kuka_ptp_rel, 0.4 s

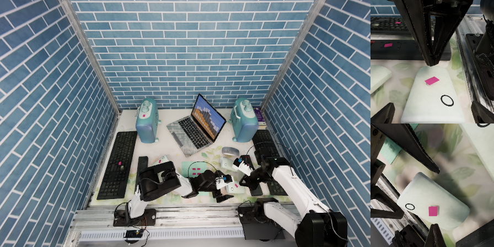R joints 1 58 36 -68 -25 -42, 130 -233 87, 0 43 -90, 68 -67 -31, 0. L joints -70 116 45 47 14 6, 126 -171 55, 7 -92 -39, -100 -7 0, 92. Camera -129 64 884, 64 -1 -77, -2 -100 0

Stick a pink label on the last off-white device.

L: PTP_REL {A1 0.89, A2 -7.74, A3 -7.19, A4 -3.74, A5 -0.31, A6 1.68}
L: GRIP(93.4)
